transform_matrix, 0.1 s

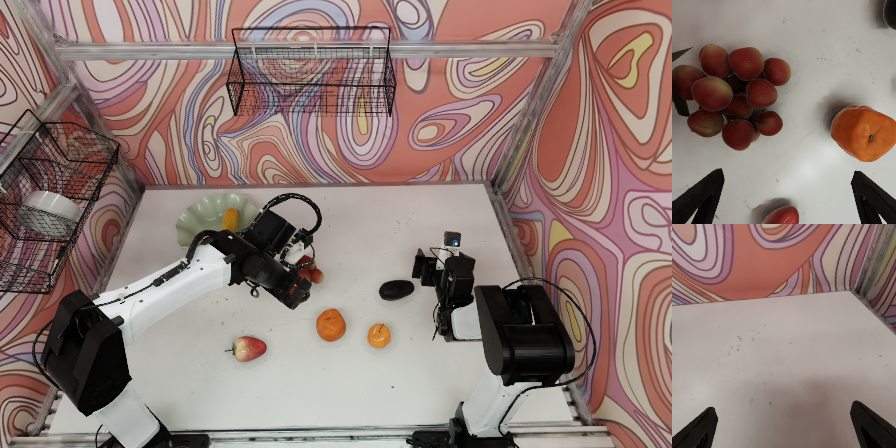R 420 -313 88, 94 -6 -34, -8 -100 -3, 94. L 315 51 133, 27 -27 -92, -65 -76 3, 94. Camera -114 -57 883, 63 0 -78, -1 -100 -1
right matrix: 0.335 -0.076 0.939 0.420 -0.054 -0.997 -0.062 -0.313 0.941 -0.030 -0.338 0.088; gripper: 0.094
left matrix: 0.713 -0.647 0.271 0.315 -0.589 -0.762 -0.270 0.051 0.381 0.032 -0.924 0.133; gripper: 0.094

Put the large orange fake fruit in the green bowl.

right matrix: 0.334 -0.077 0.939 0.420 -0.054 -0.997 -0.062 -0.313 0.941 -0.030 -0.337 0.088
left matrix: 0.611 -0.750 0.253 0.258 -0.688 -0.661 -0.299 0.012 0.391 0.009 -0.920 0.127; gripper: 0.095
